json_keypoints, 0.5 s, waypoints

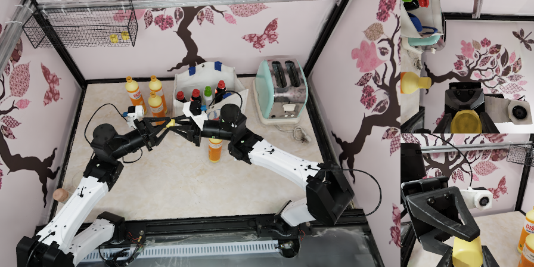R 266 67 327, 20 98 -1, 98 -20 -2, 27. L 267 87 330, 48 -88 -1, 1 0 100, 27. Camera -136 -8 962, 50 -1 -87, -4 -100 -2
{"right": {"points": [242.1, -50.5, 328.7, 243.0, 71.8, 327.4, 288.9, 62.4, 326.4]}, "left": {"points": [209.8, 192.7, 330.7, 267.3, 87.2, 353.5, 266.8, 87.2, 306.6]}}

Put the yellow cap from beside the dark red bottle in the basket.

{"right": {"points": [235.6, -64.6, 333.1, 227.1, 59.6, 331.9, 292.2, 46.3, 330.1]}, "left": {"points": [212.8, 205.4, 330.2, 270.5, 100.1, 339.4, 270.5, 100.2, 319.4]}}
